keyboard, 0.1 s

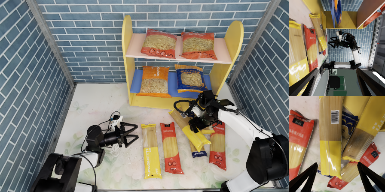R 288 774 444, -5 97 22, 89 -6 45, 91. L -46 702 366, 96 1 28, 0 -100 3, 92. Camera 882, 0 77 64, 100 1 0

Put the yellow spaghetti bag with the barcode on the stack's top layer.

R> a10 f3 s2 i1 q1 l3
